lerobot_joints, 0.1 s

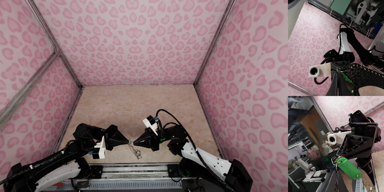R joints 46 51 26 50 -61 54, 66 -27 330, -32 93 20, 77 37 -52, 1. L joints -46 52 29 45 62 43, 69 21 342, -33 -93 18, -49 0 -87, 2. Camera -118 -65 885, 64 0 -77, -1 -100 -1
{"right_j1.pos": 45.9, "right_j2.pos": 51.4, "right_j3.pos": 25.7, "right_j4.pos": 49.9, "right_j5.pos": -60.7, "right_j6.pos": 53.5, "right_grip.pos": 2, "left_j1.pos": -45.9, "left_j2.pos": 52.3, "left_j3.pos": 29.4, "left_j4.pos": 45.2, "left_j5.pos": 61.8, "left_j6.pos": 42.6, "left_grip.pos": 2}

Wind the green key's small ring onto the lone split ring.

{"right_j1.pos": 46.0, "right_j2.pos": 51.4, "right_j3.pos": 25.8, "right_j4.pos": 48.6, "right_j5.pos": -61.0, "right_j6.pos": 53.2, "right_grip.pos": 0, "left_j1.pos": -46.1, "left_j2.pos": 52.2, "left_j3.pos": 29.2, "left_j4.pos": 44.6, "left_j5.pos": 61.4, "left_j6.pos": 42.8, "left_grip.pos": 0}
